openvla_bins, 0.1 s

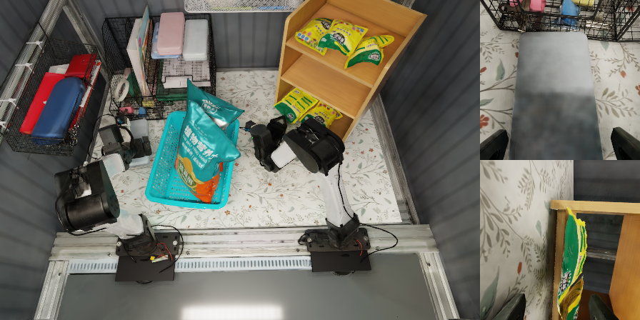R 160 -139 1086, 44 -66 61, 9 -64 -76, 53. L -389 -59 1037, -9 -28 96, 99 -15 5, 89. Camera 936, -2 -46 -89

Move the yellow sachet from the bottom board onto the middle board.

129 126 129 128 128 128 151 128 128 128 128 128 128 255
